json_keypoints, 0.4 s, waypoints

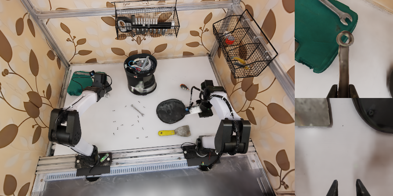R 192 -327 89, 1 0 -100, 100 6 1, 24. L 413 246 125, 66 11 -74, 37 -91 20, 14. Camera -190 -1 956, 52 -2 -86, -8 -100 -2
{"right": {"points": [190.7, -327.0, 208.9, 170.0, -328.2, 88.7, 213.6, -325.6, 89.1]}, "left": {"points": [333.8, 232.1, 213.7, 419.8, 230.0, 128.4, 407.0, 261.1, 121.5]}}

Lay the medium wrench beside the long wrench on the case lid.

{"right": {"points": [190.8, -327.0, 209.2, 170.2, -328.2, 89.0, 213.6, -325.7, 89.4]}, "left": {"points": [425.8, 266.2, 216.3, 490.6, 314.9, 127.3, 474.4, 326.0, 123.7]}}
